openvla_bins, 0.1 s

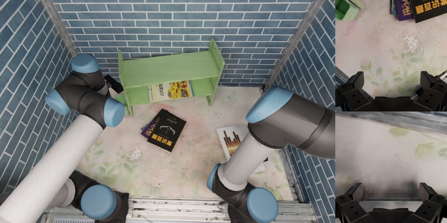R 489 207 1029, 39 46 80, 17 82 -55, 85. L -252 15 830, 1 57 82, 72 56 -41, 85. Camera 1000, -2 -55 -83

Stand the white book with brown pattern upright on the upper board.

125 128 129 127 125 130 255 128 128 128 128 128 128 255
